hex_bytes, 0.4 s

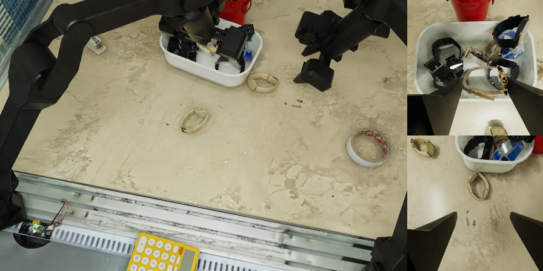R 222 605 493, -40 90 14, 35 1 93, 79. L 10 602 557, 18 90 40, 90 1 -44, 58. Camera 710, 0 89 46, 100 0 0

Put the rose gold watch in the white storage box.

80080080080080080016D77C80E8D8800800800CD2
